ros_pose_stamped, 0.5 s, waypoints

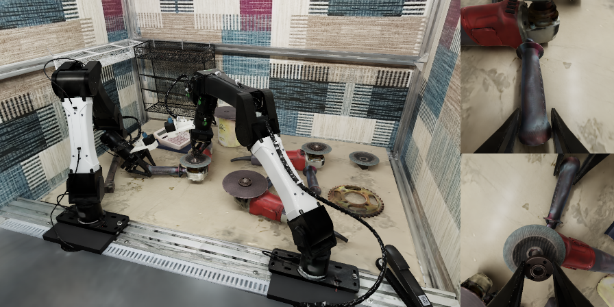R 295 105 119, -10 23 -97, 88 48 2, 39. L 274 276 24, 11 -73 -67, -99 -14 -1, 45. Camera -531 -268 600, 84 26 -48, 29 -96 -1
right_pose: {position: {x: 0.2950, y: 0.1048, z: 0.1188}, orientation: {x: -0.505, y: -0.853, z: -0.074, w: 0.103}}
right_gripper: {position: 0.0394}
left_pose: {position: {x: 0.2743, y: 0.2760, z: 0.0239}, orientation: {x: 0.690, y: -0.599, z: 0.309, w: 0.264}}
left_gripper: {position: 0.0445}

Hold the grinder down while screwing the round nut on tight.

right_pose: {position: {x: 0.2916, y: 0.1058, z: 0.1127}, orientation: {x: -0.502, y: -0.856, z: -0.066, w: 0.101}}
right_gripper: {position: 0.0000}
left_pose: {position: {x: 0.2747, y: 0.2760, z: 0.0239}, orientation: {x: 0.690, y: -0.599, z: 0.309, w: 0.264}}
left_gripper: {position: 0.0195}
